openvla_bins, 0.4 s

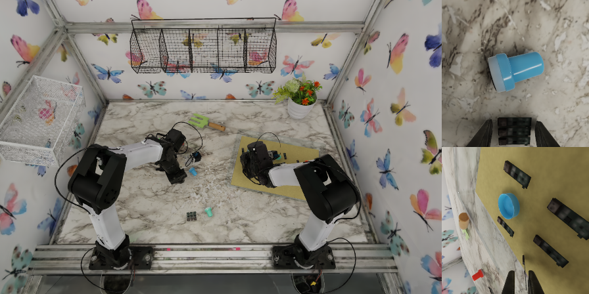R 97 54 982, -29 -16 94, 28 93 25, 13. L -169 121 959, 15 51 85, 46 73 -51, 44. Camera 878, 0 -57 -82

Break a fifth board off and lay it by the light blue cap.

140 115 82 125 131 114 63 122 106 84 126 128 129 125
